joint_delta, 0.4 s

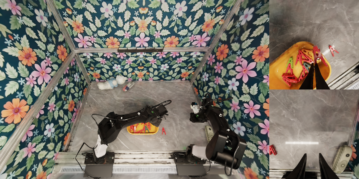R joints -22 76 51 -55 -5 -21, 238 -385 106, 20 1 -98, 0 -100 -1, 31. L joints -63 113 90 -47 -6 -22, 230 -89 104, 24 -23 -94, -63 -78 3, 3. Camera -109 54 904, 63 1 -77, 0 -100 -1

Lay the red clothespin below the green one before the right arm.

R500500500500500500499 L474610661408473385497
